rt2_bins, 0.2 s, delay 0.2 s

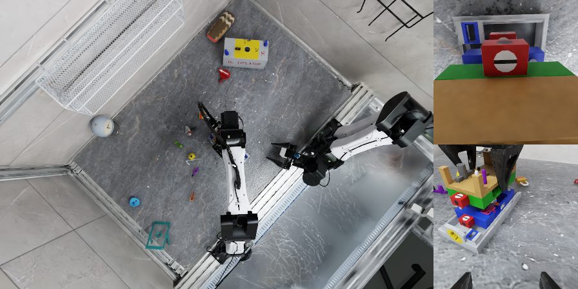R 145 -90 72, 87 37 -32, 39 -92 0, 60. L 298 14 82, -1 0 -100, -9 -100 0, 72. Camera 289 91 928, 5 -5 -100, -73 -68 0

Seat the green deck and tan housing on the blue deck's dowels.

0 128 128 128 128 128 128 97 128 128 125 128 128 128 174
